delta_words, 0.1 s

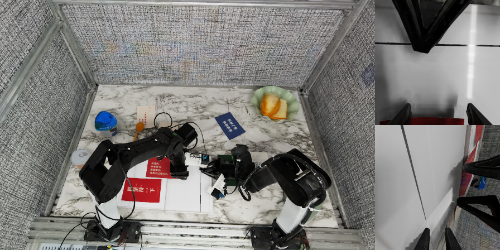R 68 892 374, -88 43 21, -42 -90 10, 18. L -14 877 364, 23 97 -9, -2 -8 -100, 61. Camera 933, 0 83 56, 100 0 0

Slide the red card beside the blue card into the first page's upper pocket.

R right 10 down 9 away 8 tipnear 1 cw 4 tipright 2 open 2 L right 17 down 8 away 17 tipaway 4 cw 1 tipright 5 open 1
